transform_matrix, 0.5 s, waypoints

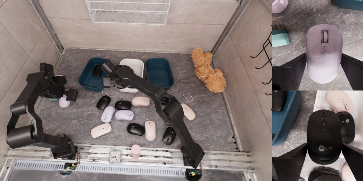R 378 76 100, 48 9 -87, 11 -99 -4, 57. L 272 376 89, 19 -3 -98, -10 -99 1, 54. Camera -111 -24 821, 52 1 -85, 4 -100 2
right matrix: 0.872 0.114 0.476 0.378 0.081 -0.993 0.090 0.076 0.483 -0.040 -0.875 0.100; gripper: 0.057
left matrix: 0.976 -0.100 0.193 0.272 -0.097 -0.995 -0.025 0.376 0.195 0.006 -0.981 0.089; gripper: 0.054

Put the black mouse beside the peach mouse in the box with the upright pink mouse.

right matrix: 0.818 0.112 0.564 0.505 0.094 -0.994 0.061 0.002 0.567 0.003 -0.824 0.109; gripper: 0.040
left matrix: 0.976 -0.100 0.195 0.272 -0.097 -0.995 -0.025 0.376 0.197 0.005 -0.980 0.089; gripper: 0.040
